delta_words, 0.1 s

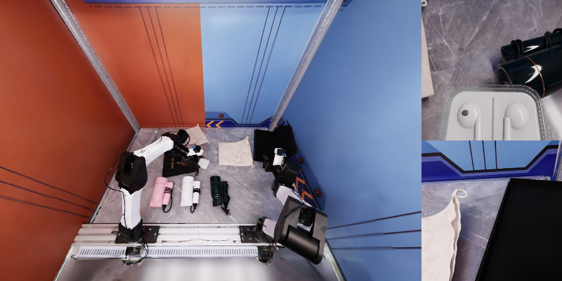R 346 648 418, -3 27 96, 100 6 1, 60. L -65 660 391, 80 53 -29, -34 -1 -94, 57. Camera 793, 0 76 65, 100 1 0

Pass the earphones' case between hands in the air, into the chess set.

R left 65 up 15 away 1 tipaway 1 ccw 13 tipleft 1 open 1 L right 0 close 10
